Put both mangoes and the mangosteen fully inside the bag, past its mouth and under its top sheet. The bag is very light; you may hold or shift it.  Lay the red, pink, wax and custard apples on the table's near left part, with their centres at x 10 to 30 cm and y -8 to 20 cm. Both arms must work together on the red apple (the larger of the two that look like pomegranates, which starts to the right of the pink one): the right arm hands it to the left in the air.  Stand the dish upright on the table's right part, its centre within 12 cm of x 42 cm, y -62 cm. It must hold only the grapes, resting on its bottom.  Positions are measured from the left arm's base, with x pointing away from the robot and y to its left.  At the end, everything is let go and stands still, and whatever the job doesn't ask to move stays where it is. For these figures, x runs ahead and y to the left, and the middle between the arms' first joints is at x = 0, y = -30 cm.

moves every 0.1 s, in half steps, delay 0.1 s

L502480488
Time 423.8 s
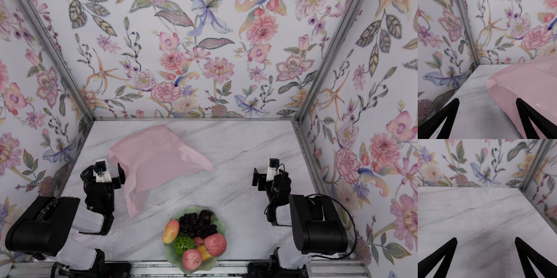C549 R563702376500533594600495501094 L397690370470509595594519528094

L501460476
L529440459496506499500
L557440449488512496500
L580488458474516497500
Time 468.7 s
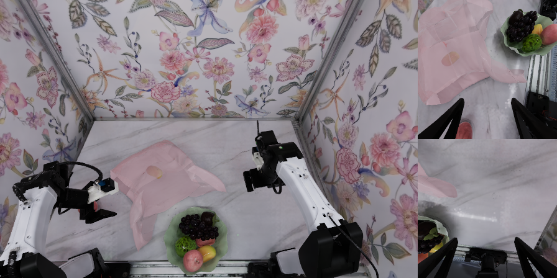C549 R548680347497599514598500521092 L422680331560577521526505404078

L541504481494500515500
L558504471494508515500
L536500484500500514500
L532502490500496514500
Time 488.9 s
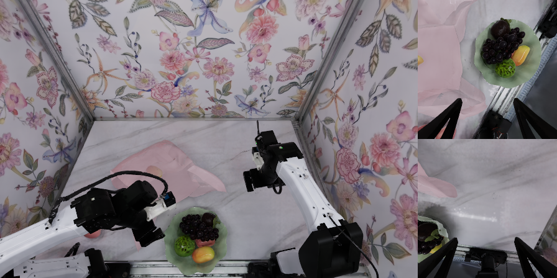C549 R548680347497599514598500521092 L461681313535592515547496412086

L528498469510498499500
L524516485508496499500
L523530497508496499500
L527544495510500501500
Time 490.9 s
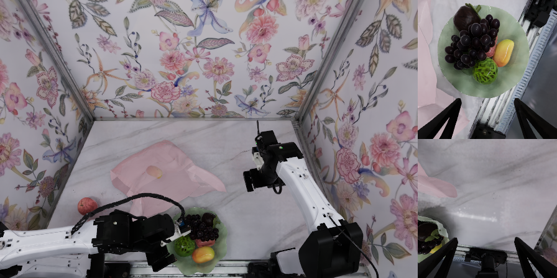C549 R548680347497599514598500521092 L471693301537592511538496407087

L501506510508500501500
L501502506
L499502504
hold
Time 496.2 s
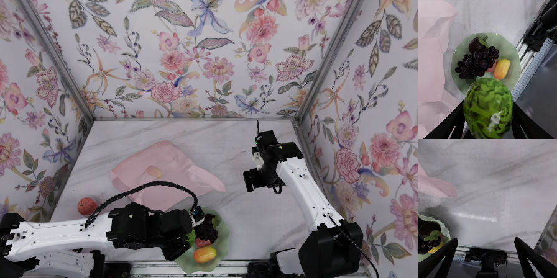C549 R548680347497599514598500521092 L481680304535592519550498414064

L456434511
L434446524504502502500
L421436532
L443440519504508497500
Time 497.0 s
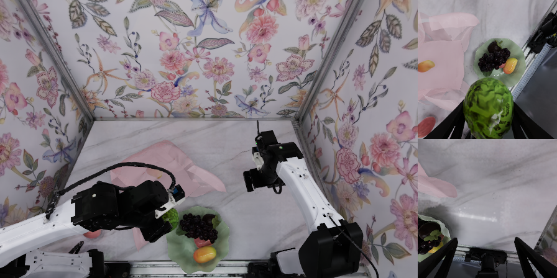C549 R548680347497599514598500521092 L467666314536591522554499416064

R489500495500494500500 L440500514500518500500
R477498489500490500500 L441502519500518500500
R470498486500486500500 L428506529500516500500
R476498485500488500500 L446500515502518498500
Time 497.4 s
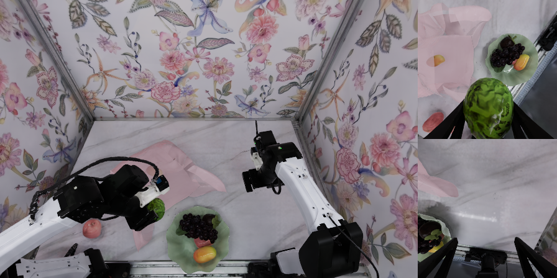C549 R547680346496599514597500524092 L456667321535591523556499417064

R468496480500484500500 L450498510502522498500
R457496472500480500500 L448500513502522496500
R444496465498474500500 L434502524501520496500
R459500471498480500500 L452502512502522496500
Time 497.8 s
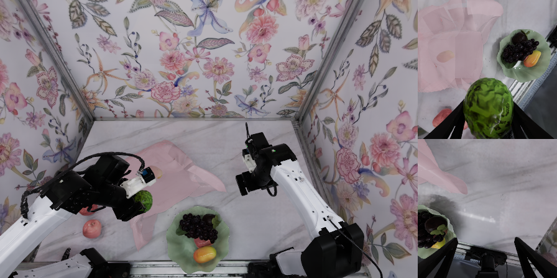C549 R540679344495599515594500534092 L445668328535590524557500418064

R459500471496482499500 L459500509502526496500
R454498468498480500500 L458502513501526496500
R442498462498474500500 L444504525501520496500
R455496470498480500500 L464500516501522494500
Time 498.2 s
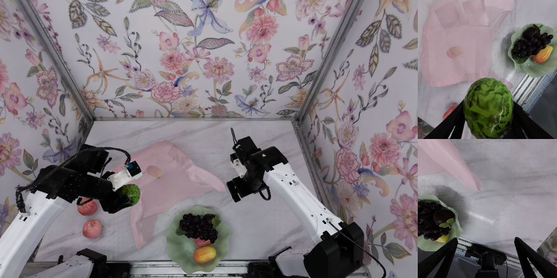C549 R532679339493599513588500547092 L434669334535590524557500418064

R459494475498482500500 L468498516505524493500
R455492474500482500500 L463496519507524493500
R441490470500476500500 L450498530507520493500
R452492478500482500500 L469494522507520493500
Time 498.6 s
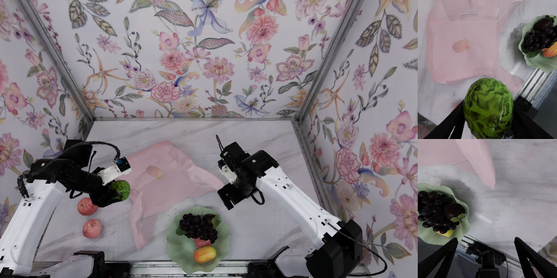C549 R524678334491599512581500558092 L424672339536591522556498417064

R454494480498482500500 L477506521509522491500
R450496478498482500500 L479518522511520491500
R439494474498476500500 L470534528509516491500
R450496479498482500500 L481532520507514491500
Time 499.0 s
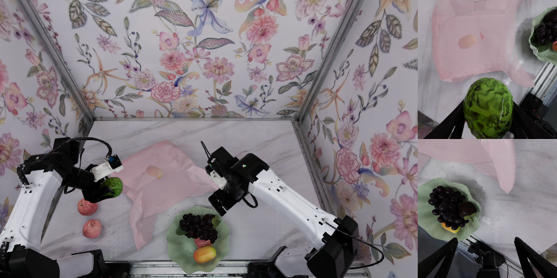C549 R516677330490599511573500569092 L416676344537590522554498416064

R452496480498482500500 L492544515507514491500
R448496477498480498500 L500552512509514491500
R437494472498474498500 L499570510507512491500
R450496478498480498500 L500552512507512491500
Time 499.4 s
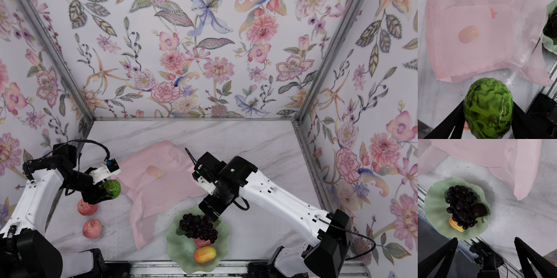C549 R508676325488599510563500577092 L411686346539590520552497415064

R454500480498480498500 L502550514511510491500
R454502478498478498500 L504554517513510492500
R445502477498474498500 L504566513509510491500
R452502478498476500500 L507552511507508493500
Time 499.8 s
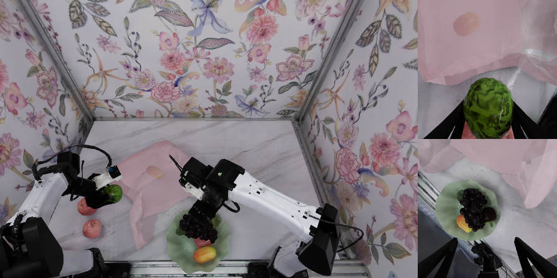C549 R500675322488599508554500584092 L409698347540589521551497414064

R458508482498476500500 L506540515511508493500
R462514485498476500500 L508530513511508493500
R457516486498474502500 L509530509509508491500
R457516486500476502500 L509528505507508491500
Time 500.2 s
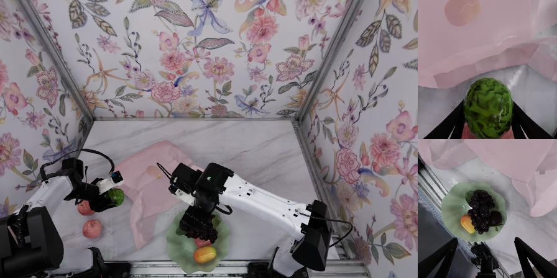C549 R495677318488599507545499590092 L408707348540589521550498414064

R465510491499482504500 L512516504507506491500
R470508494499484504500 L514510504507506493500
R476512499499486504500 L516508502505506493500
R476514499498488504500 L516510498503506490500
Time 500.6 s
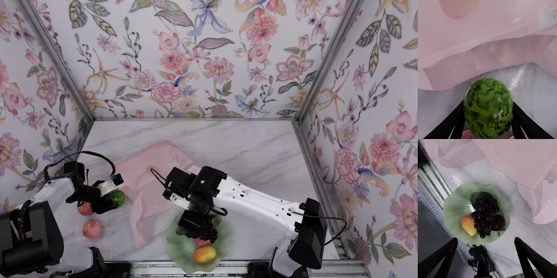C549 R492678317488599506537499593092 L407711349539589523550500413064

R478518497498488504500 L519512496501506490500
R480522495496488501500 L519512494501506490500
R482524496496488501500 L519510496501506490500
R487526492496490499500 L517504496501506490500
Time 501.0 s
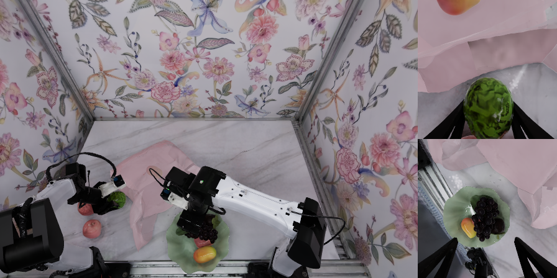C549 R490679318486599506534499594092 L407714349540589523550500413064

R489524493496492499500 L517500496501506492500
R491520493496494499500 L517500494501506492522
R491516493496494499500 L517498494501506492522
R493516493496494498500 L517498492501506492513
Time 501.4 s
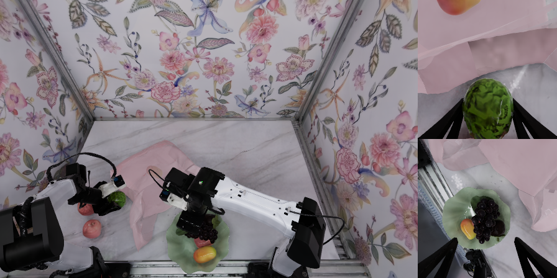C549 R490680318485599506532499595092 L407714349540589524550500413078

R493516493494496497500 L517498492499506492500
R495514493496496498500 L515498492499506492500
R497510496 L511496493499504494500
R499504496 L509498495
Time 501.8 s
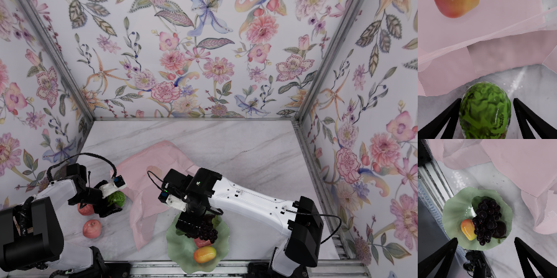C549 R489682317487599505530500595092 L408714349542588524549500413085

L507498495
L502500496
hold
hold
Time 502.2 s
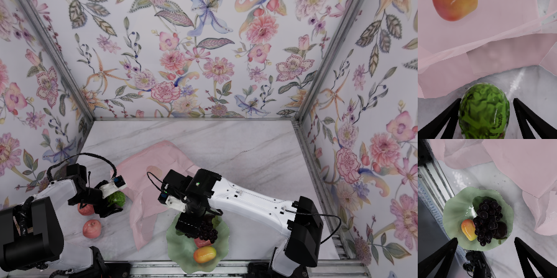C549 R489682317486599504530500596092 L409714349544587523548499412085

hold
hold
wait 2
R494516503 L496480499
R485534506500502500500 L492462497
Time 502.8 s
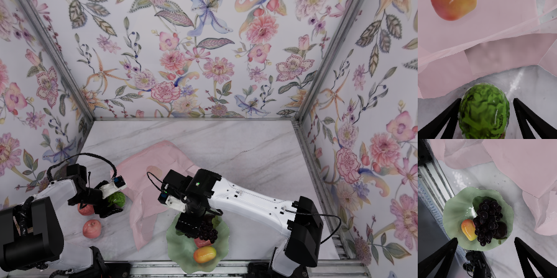C549 R489682317486599504530500596092 L409714348544587523548498412085

R477558509 L493432495
R470570512500504502500 L490406501506500503500
R470560512501504504500 L490408501508500503500
R472544513501504506500 L499420494
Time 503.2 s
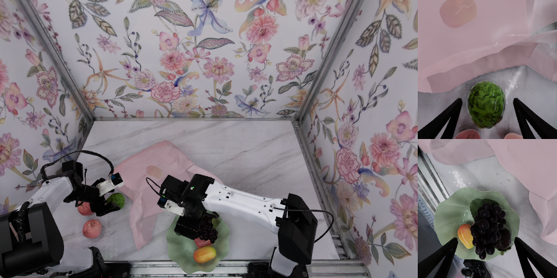C549 R487691317489599503529501596092 L409706348544587522548498412085

R476530511503506506500 L508434487
R481526508503506506500 L510440487
R487524506501504504500 L509442495
R489520505 L506450497
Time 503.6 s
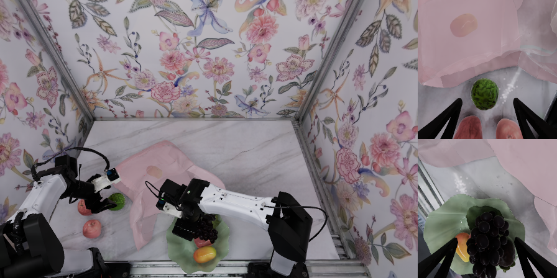C549 R485697318487599503529500596092 L409697346544587522548498412085

R491518507 L506456499
R491516505 L506462501
R493518505 L504462502
R494518503 L503462504
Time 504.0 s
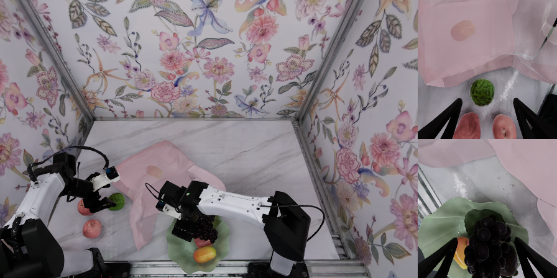C549 R484700318487599504529500596092 L410693345545587521547497412085

R496518503 L503462506506498503500
R496514503 L503464506506498503500
R496510503500504502492 L501470506506498503500
R496506503500504502492 L499476506506496503500
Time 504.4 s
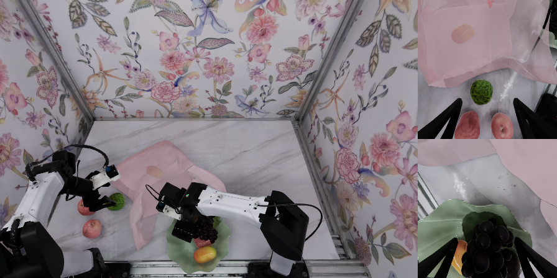C549 R483703318487599504529500596090 L411690345545587520547497412085

R498504502500504500484 L497478508506496503500
R500502502500504500484 L497480510506496503500
R500502500500504500484 L497480510508498503500
R502504500498504500484 L497480510508498503500
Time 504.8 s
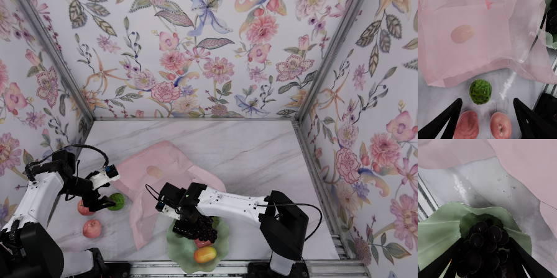C549 R483703319486599504529500596070 L411690344545587520547496412085

R502504500498504498484 L497482510506498503500
R502504500500504498484 L497488506
R502504500500502498484 L498496502
R502502500500502498492 L500502500
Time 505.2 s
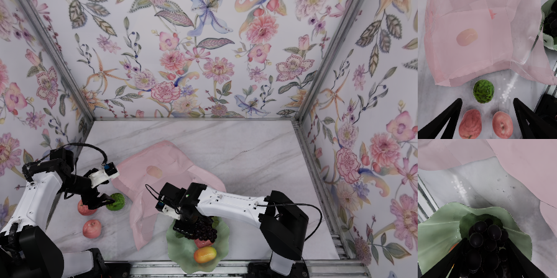C549 R483703319486599504531500595060 L411687346544587523548499412085

R502504500500500498492
R502504500500500498492
R502502500
R502502500
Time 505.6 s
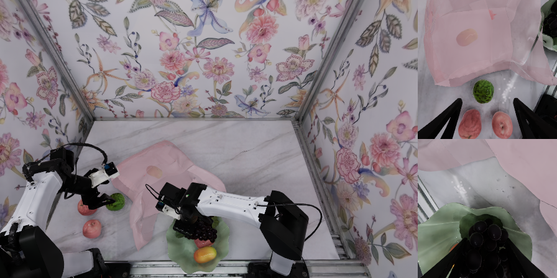C549 R483703319485599505531500595060 L411687346544587523548499412085

R504502501
R502502500
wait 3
R504502499
R504502499
R493484495
R483464490
R477436487498506500490 L515502492500494500500
R475408489499514504490 L530502484498488500500
R481400493501518506484 L537502479496484499500
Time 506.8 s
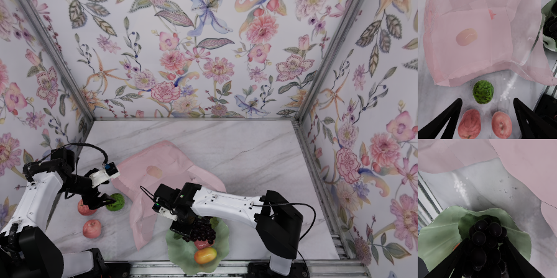C549 R480700317489599504532500595053 L412687345543587523548499412085

R498400500501524504484 L550502470492476497500
R520406503500530500484 L561506467490468497500
R500500500500500500484 L500500500500500500500
R500500500500500500484 L500500500500500500500
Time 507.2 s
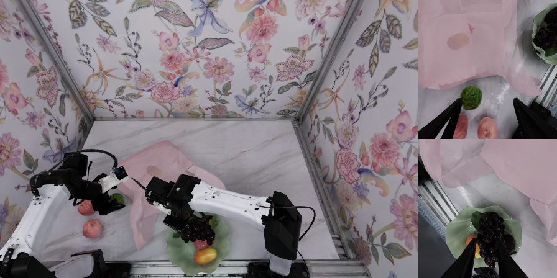C549 R478688317487599505541501591029 L422686340542587524552498415085

R498506500500498500484 L489500509
R491482505503498506488 L514504498500506498500
R491472505505498509491 L506500497
R491472505505498509494
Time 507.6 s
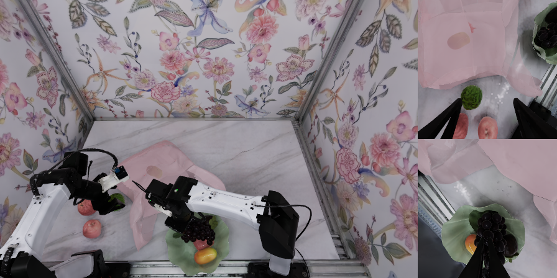C549 R479692316491600503541501591004 L420687341542588523553498415085

R491472505505498509500
R491472505505498509500
R491472505505498509500
R492476503503498508500
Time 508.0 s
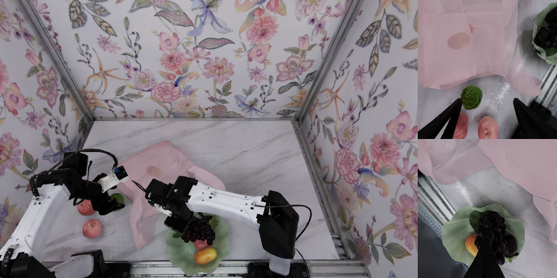C549 R478692317491600503541501591000 L420687340542588524553498415085

R496480501503498506500
R498484502
R500490500
R500496500
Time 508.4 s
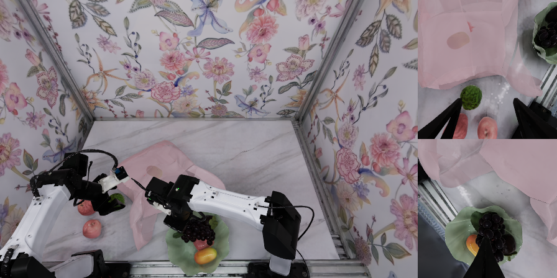C549 R478689317488599505540501592000 L421687340542588524553498415085

hold
hold
hold
R504502501498508500540
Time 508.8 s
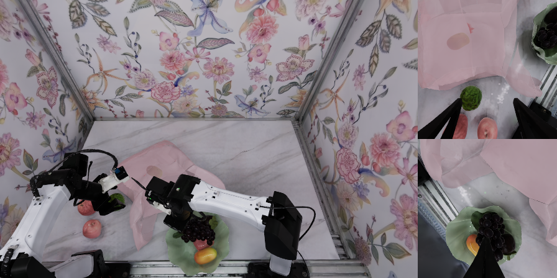C549 R478688317487599505540501592000 L421687340542587524553498415085

R510500501498516498540
R514498502496522498540
R520496505497528496540
R522496505497532496540
